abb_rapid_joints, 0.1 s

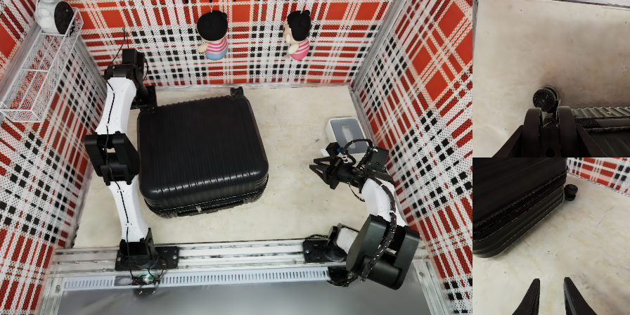R joints -24 61 30 -30 -61 -58, 255 -260 140, 58 69 -43, 76 -65 -2, 26. L joints 1 125 127 -70 -5 -6, 505 325 185, 37 10 -92, 13 -99 -6, 44. Camera -166 17 930, 50 -1 -86, -4 -100 -1
T_ROB_R: MoveAbsJ [-24.5,61.4,29.6,-30.2,-60.7,-57.7], vmax, fine, tool0;
T_ROB_R: g_MoveTo 26.5;
T_ROB_L: MoveAbsJ [0.6,124.7,126.6,-69.6,-5.4,-5.5], vmax, fine, tool0;
T_ROB_L: g_MoveTo 44.1;

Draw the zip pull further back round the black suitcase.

T_ROB_R: g_MoveTo 27.6;
T_ROB_L: MoveAbsJ [-2.2,126.1,128.0,-67.6,0.7,1.8], vmax, fine, tool0;
T_ROB_L: g_MoveTo 0.8;
